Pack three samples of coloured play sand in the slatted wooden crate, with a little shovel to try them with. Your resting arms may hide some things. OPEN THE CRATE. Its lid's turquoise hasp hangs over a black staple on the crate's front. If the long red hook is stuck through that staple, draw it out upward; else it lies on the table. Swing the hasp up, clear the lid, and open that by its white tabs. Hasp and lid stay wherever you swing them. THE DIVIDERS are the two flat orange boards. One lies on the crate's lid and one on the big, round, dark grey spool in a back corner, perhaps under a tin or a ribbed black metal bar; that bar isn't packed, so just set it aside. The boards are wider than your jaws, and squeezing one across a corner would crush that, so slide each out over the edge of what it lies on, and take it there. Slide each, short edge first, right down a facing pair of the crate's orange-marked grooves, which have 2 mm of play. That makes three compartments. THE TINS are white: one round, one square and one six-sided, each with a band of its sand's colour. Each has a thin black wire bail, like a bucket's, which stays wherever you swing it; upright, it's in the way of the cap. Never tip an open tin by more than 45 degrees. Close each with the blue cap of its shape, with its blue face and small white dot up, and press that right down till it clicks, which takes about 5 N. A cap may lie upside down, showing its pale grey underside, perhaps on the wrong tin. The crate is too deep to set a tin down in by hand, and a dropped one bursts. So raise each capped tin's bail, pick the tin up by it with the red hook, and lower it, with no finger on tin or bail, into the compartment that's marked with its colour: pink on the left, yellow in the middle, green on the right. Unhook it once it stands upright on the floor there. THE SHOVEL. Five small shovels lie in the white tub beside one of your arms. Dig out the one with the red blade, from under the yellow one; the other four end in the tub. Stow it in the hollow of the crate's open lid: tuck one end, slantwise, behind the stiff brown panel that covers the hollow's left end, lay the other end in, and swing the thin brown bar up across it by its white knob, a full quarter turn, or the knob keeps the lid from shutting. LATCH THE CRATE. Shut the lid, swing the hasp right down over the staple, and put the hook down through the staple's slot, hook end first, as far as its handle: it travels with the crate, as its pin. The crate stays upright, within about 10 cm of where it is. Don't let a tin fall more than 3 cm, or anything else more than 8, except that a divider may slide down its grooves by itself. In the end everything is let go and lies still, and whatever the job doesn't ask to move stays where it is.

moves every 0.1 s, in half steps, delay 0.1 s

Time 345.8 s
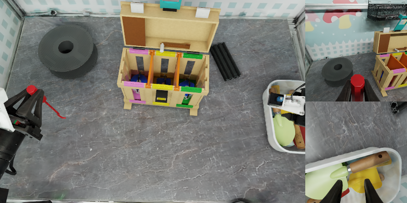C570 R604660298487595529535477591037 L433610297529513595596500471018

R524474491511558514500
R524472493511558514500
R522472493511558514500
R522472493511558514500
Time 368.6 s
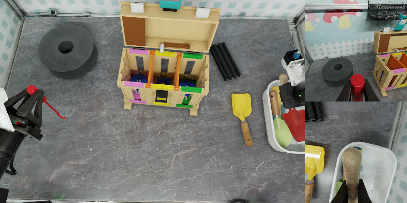C570 R598651311519589541594471519016 L433610297529513595596500471018

R455452514525490467490
R457446518528492465490
R465450516527494467490
R457448518529492467490
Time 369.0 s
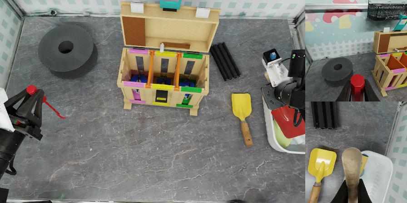C570 R588647313525584549587459526016 L433610297529513595596500471018

R457444518531492467490
R465448516529494469490
R457444518531492469490
R455440520531492467490
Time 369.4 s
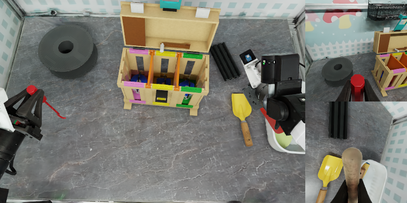C570 R577643315529576558579447530016 L433610297529513595596500471018

R459444518529492469490
R455440518531490469490
R455440518533490469490
R461444518531492471490
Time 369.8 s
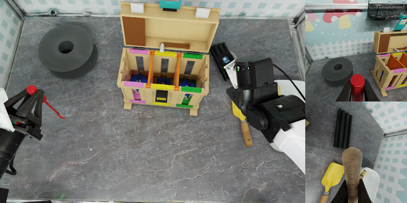C570 R566638317532566568568434532016 L433610297529513595596500471018

R453442518531490469490
R451442520531490469490
R455448518529492471490
R449448520529490471490
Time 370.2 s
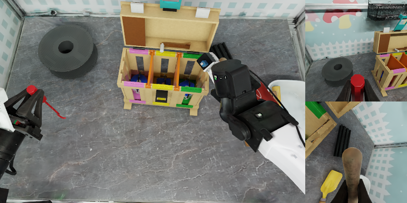C570 R553633319531554578553422533016 L433610297529513595596500471018

R447444522531490471490
R451442522531492473490
R445440522531490473490
R443434523533490473490
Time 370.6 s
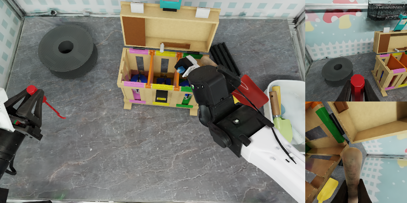C570 R544631321529545584540414532016 L433610297529513595596500471018

R447434522531492477490
R441428523533490479490
R439422523535490476490
R447426520533492481490
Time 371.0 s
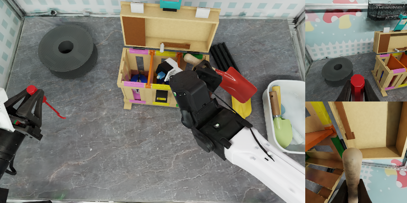C570 R532627323525535591524407529016 L433610297529513595596500471018

R441426519533490481490
R439424519533488479490
R445426516531490483490
R447434520529492483490
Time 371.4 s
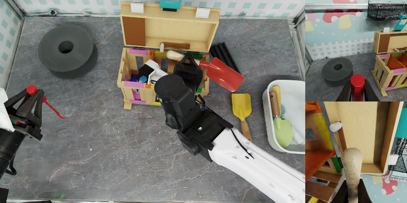C570 R519623326517523596507403522016 L433610297529513595596500471018

R455440524527494487490
R463446524526496489490
R481458523522498495490
R497464522518502499490
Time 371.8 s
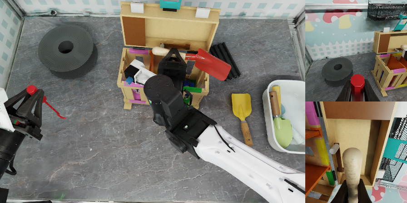C570 R513622329513516598497402517016 L433610297529513595596500471018

R505468524516504505490
R507470522514504507490
R511472524512506507490
R513474523512506507490
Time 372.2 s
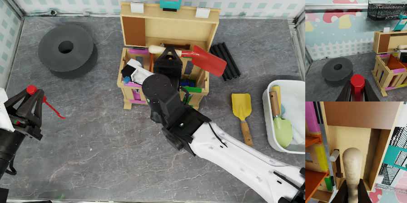C570 R512623331513516598495401516016 L433610297529513595596500471018

R513474523512506507490
R513476521512506507490
R513472517512506507490
R511468512512504509490
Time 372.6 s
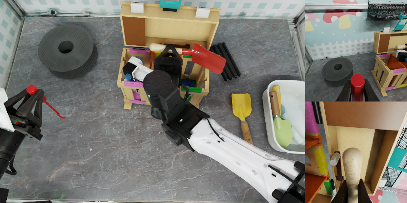C570 R513625334513516598495402516016 L433610297529513595596500471018

R510464510512504509490
R510464508512506509490
R512464507512506509490
R514464507512506509490
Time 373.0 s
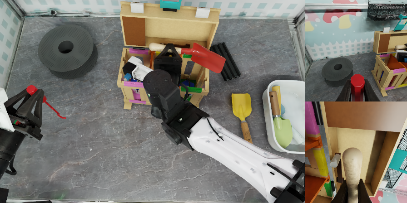C570 R512624334512515598495401516016 L433610297529513595596500471018

R512468505510506508490
R510476504508506506490
R506482500506504504490
R506488498
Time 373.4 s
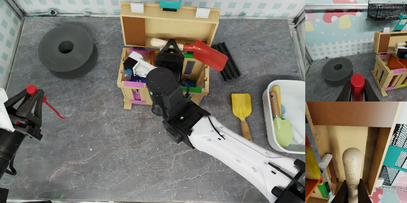C570 R513621335514511598499401512016 L433610297529513595596500471018

R504494498
R502498498
hold
hold
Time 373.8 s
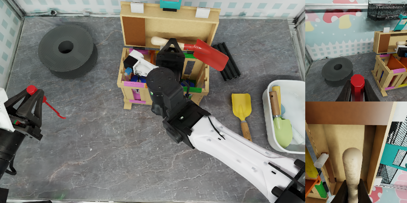C570 R514621335515511598499401511016 L433610297529513595596500471018

R499504514498498502490
R495508530494498502490
R494508542496498502490
R492518548494498502490
R490540544492496498490
R488548543490494496490
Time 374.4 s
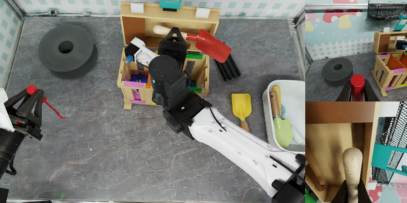C570 R515617342517509598503400508016 L433610297529513595596500471018

R486544541490494496490
R484536539492494496490
R473530527492490498490
R465532516492488498490
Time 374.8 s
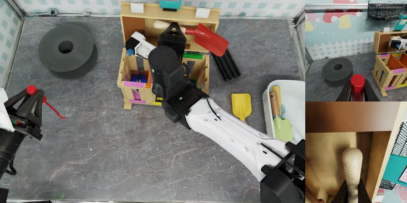C570 R515618347517509598503400509016 L433610297529513595596500471018

R454534512492484496490
R443534513492482498490
R433534515492478498490
R425534515492474498490
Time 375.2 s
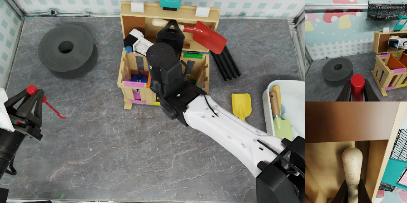C570 R513618348517509598503400509016 L433610297529513595596500471018

R433534513492474498490
R435534513492472498490
R437534513492468498490
R437534513492468498490
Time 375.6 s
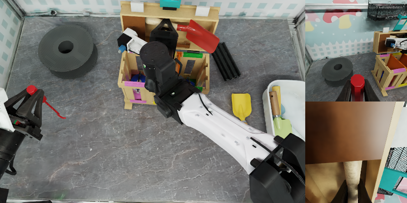C570 R509618349514509599504400508016 L433610297529513595596500471018

R443536515494464498490
R447536516494460500490
R453542516494460500490
R463548514494464498490
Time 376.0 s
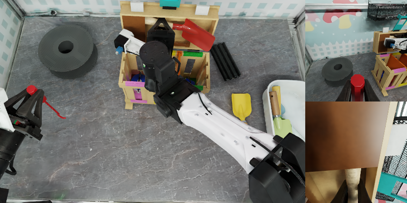C570 R506618350505509599504400509016 L433610297529513595596500471018

R470554509494470496490
R474558507492474496490
R478552505492480496490
R482544503494486496490
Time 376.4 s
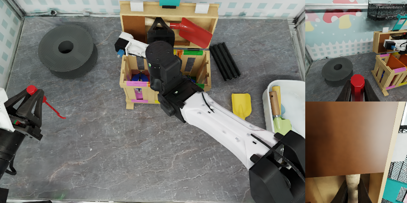C570 R504620352496509599503401510016 L433610297529513595596500471018

R484540501494490496490
R486542501494492496490
R490542500494494496490
R490542500494494496490
